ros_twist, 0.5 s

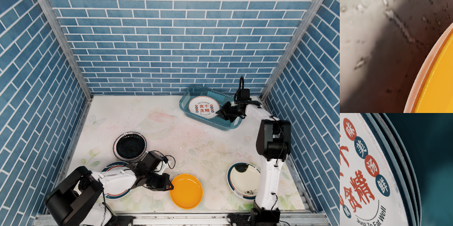R 550 -238 62, 43 50 -75, -52 -54 -66, 16. L 147 46 28, -7 -69 -72, -20 -70 69, 4. Camera -121 60 890, 63 -1 -77, -1 -100 1

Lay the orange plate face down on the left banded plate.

right_twist: {linear: {x: -0.033, y: 0.003, z: 0.091}, angular: {x: -0.07, y: -0.15, z: 0.08}}
right_gripper: {position: 0.017}
left_twist: {linear: {x: 0.091, y: 0.033, z: 0.057}, angular: {x: -0.08, y: -0.57, z: 0.06}}
left_gripper: {position: 0.000}
